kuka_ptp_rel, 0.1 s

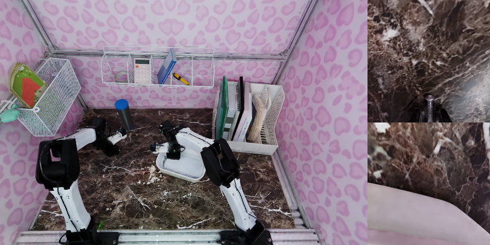R joints 38 133 106 -52 -3 -50, 382 2 17, 11 15 -98, 99 -3 10, 3. L joints 4 116 76 -38 12 44, 409 302 15, 20 -19 -96, -65 -76 1, 19. Camera -107 -46 876, 64 -1 -77, -1 -100 1

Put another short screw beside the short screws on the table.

R: PTP_REL {A1 0.00, A2 -0.73, A3 3.12, A4 -4.08, A5 0.00, A6 0.01}
R: GRIP(0.0)
L: PTP_REL {A1 0.01, A2 -1.44, A3 2.56, A4 -4.21, A5 0.01, A6 0.01}
L: GRIP(19.2)
